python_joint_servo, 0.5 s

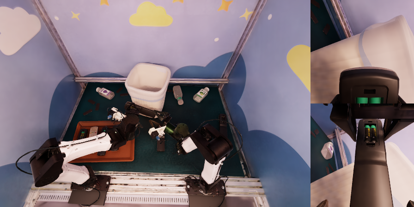R joints 35 104 27 88 -21 -66, 316 -20 198, 56 81 15, 21 -32 92, 78. L joints -50 81 46 15 -53 -88, 344 101 241, 98 7 -19, 20 -32 93, 49. Camera -123 -55 895, 61 3 -79, 4 -100 -1
right.servo_j([0.609, 1.816, 0.473, 1.528, -0.368, -1.155])
right.gripper.move(0.078)
left.servo_j([-0.873, 1.405, 0.794, 0.265, -0.933, -1.528])
left.gripper.move(0.049)

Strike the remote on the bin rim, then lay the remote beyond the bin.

right.servo_j([0.603, 1.894, 0.569, 1.553, -0.382, -1.144])
left.servo_j([-0.873, 1.405, 0.794, 0.264, -0.933, -1.528])
left.gripper.move(0.006)
